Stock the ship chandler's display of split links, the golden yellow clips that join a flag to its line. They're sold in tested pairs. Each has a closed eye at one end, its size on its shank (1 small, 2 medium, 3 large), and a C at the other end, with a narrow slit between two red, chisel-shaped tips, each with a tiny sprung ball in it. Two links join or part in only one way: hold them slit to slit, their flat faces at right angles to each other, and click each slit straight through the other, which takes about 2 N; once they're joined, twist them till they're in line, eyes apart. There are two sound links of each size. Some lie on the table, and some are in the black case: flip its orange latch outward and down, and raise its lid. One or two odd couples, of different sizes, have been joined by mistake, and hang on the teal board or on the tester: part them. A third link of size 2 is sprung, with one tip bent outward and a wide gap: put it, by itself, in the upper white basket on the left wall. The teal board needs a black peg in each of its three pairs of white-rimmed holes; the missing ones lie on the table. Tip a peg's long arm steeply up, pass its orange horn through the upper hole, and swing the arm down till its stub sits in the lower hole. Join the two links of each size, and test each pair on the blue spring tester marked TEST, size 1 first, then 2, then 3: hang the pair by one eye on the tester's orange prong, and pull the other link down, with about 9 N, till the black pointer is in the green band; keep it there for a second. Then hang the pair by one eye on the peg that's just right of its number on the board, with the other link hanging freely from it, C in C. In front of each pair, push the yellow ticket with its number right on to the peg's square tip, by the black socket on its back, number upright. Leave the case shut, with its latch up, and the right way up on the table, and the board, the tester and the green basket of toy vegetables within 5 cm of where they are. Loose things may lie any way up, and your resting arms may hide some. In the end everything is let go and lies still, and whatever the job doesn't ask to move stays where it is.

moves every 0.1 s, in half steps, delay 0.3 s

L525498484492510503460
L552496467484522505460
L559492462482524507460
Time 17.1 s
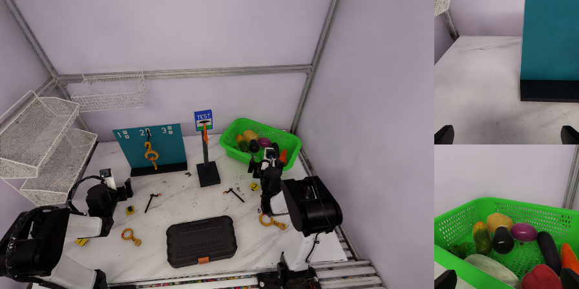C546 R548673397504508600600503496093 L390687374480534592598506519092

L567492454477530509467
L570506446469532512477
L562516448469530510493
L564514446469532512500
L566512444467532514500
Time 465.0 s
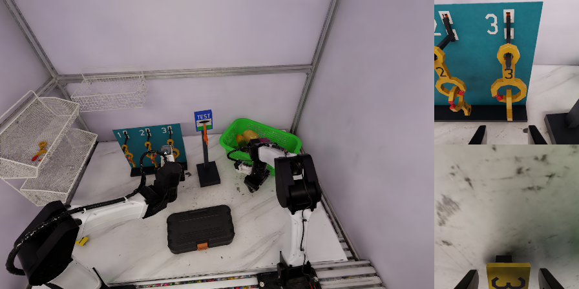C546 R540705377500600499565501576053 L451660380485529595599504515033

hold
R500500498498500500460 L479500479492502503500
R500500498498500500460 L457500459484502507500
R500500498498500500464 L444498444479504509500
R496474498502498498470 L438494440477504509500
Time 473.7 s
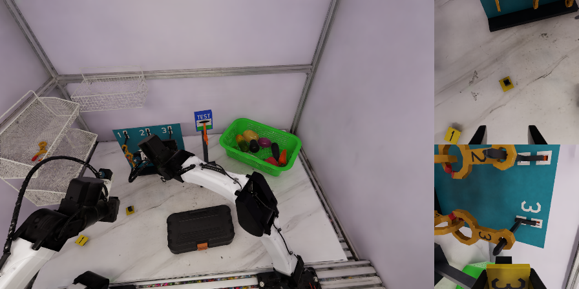C546 R451646390486544589494410543031 L410657333492576564599514495033

R493536508534502500490
R491506507542502505490
R489480513547502511490
R487454513553502517490
R485448511555502520490
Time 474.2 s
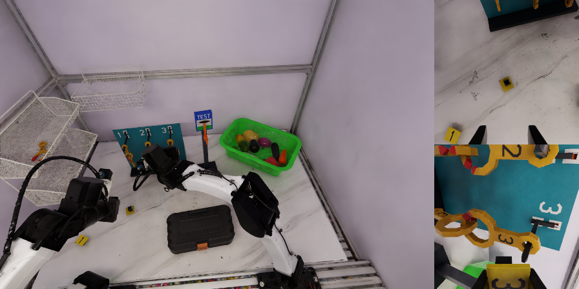C546 R452655390488538592490408537031 L410657333492576564599514495033

R486452507555500520490
R486462505541500517490
R484482503525500510490
R484500503514500507490
R484512501508498505490
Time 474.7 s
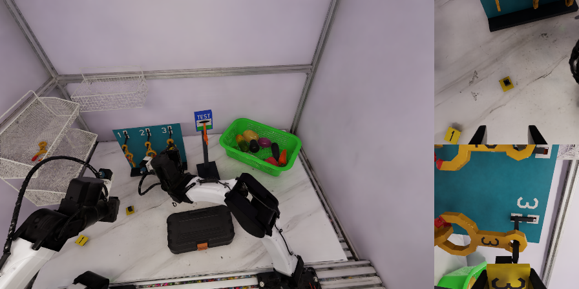C546 R453651392487511599495401510031 L410657333492576564599514495033

R482520501
R482526501
R484526499
R490516499
R494502500
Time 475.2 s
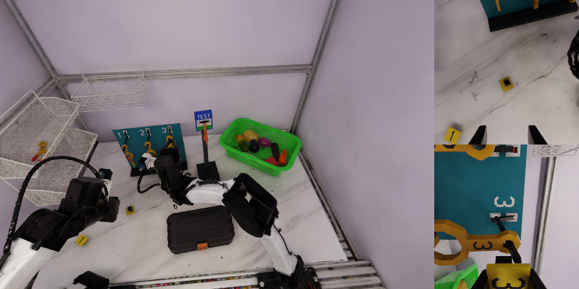C546 R452647392488502599499400502031 L410657333492576564599514495033

R498494500
R498496500
hold
hold
hold
